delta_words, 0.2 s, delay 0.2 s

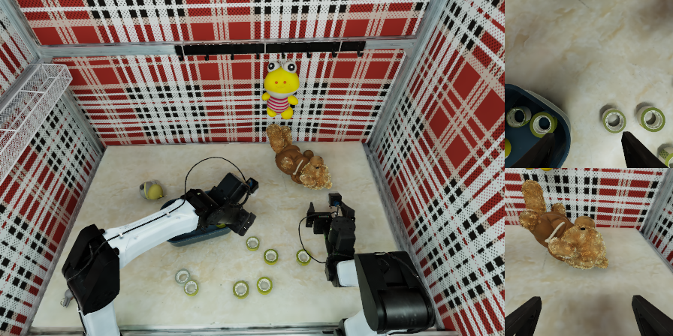R 224 791 486, 3 24 97, 100 -4 -2, 86. L -44 775 442, 32 86 40, 76 2 -65, 64. Camera 904, -1 78 63, 100 1 0

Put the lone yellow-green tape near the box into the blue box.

R right 0 L right 29 down 72 near 40 tipnear 10 cw 9 tipleft 8 open 1
